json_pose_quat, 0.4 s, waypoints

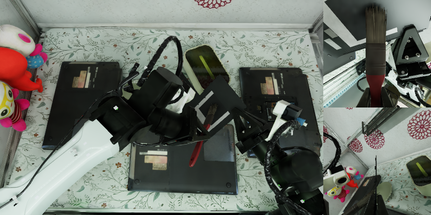R 268 -175 261, 88 48 1, 38 -69 -61, 2. L 213 -81 262, -13 -79 -60, -4 -60 80, 12. Camera 54 23 821, 39 -2 -92, -5 -100 0
{"right": {"position": [0.268, -0.175, 0.261], "rotation": [0.389, -0.702, 0.056, -0.594], "gripper": 0.002}, "left": {"position": [0.213, -0.081, 0.262], "rotation": [0.445, 0.893, -0.049, -0.048], "gripper": 0.012}}

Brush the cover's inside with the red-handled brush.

{"right": {"position": [0.269, -0.176, 0.260], "rotation": [0.385, -0.708, 0.058, -0.589], "gripper": 0.000}, "left": {"position": [0.233, -0.114, 0.296], "rotation": [0.431, 0.900, -0.039, -0.052], "gripper": 0.000}}
